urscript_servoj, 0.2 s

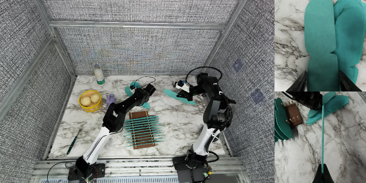R joints -18 112 93 -69 -45 -85, 396 -303 150, 24 66 -71, 94 -35 -1, 2. L joints -43 151 133 -54 -30 -74, 470 -26 23, 53 18 -83, 53 -83 17, 55. Camera -123 50 896, 61 -7 -79, -8 -100 3
servoj([-0.3067, 1.9479, 1.6258, -1.1978, -0.7799, -1.4898]) # right
rq_move(250) # right
servoj([-0.7573, 2.6274, 2.3177, -0.9437, -0.5191, -1.2849]) # left
rq_move(103) # left

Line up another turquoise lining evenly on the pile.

rq_move(255) # right
servoj([-0.7630, 2.5697, 2.3169, -0.9389, -0.5535, -1.2847]) # left
rq_move(114) # left
